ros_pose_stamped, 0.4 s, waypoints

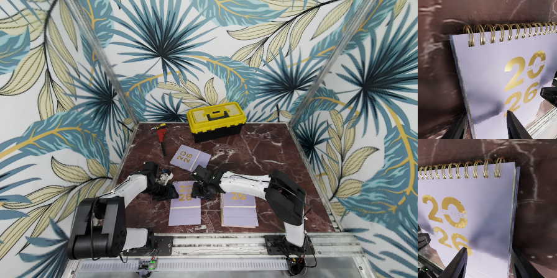R 206 107 24, -1 43 -90, 0 -90 -43, 51. L 201 227 25, -1 -50 -87, 0 -87 50, 47. Camera -35 58 797, 62 -2 -78, -1 -100 1
right_pose: {position: {x: 0.2058, y: 0.1068, z: 0.0242}, orientation: {x: -0.975, y: 0.001, z: 0.006, w: 0.221}}
right_gripper: {position: 0.0511}
left_pose: {position: {x: 0.2012, y: 0.2265, z: 0.0249}, orientation: {x: 0.966, y: -0.001, z: -0.003, w: 0.259}}
left_gripper: {position: 0.0466}

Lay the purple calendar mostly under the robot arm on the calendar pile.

right_pose: {position: {x: 0.2092, y: 0.1197, z: 0.0936}, orientation: {x: -0.961, y: -0.009, z: -0.008, w: 0.276}}
left_pose: {position: {x: 0.2079, y: 0.2007, z: 0.0900}, orientation: {x: 0.952, y: -0.017, z: 0.012, w: 0.306}}
left_gripper: {position: 0.0472}
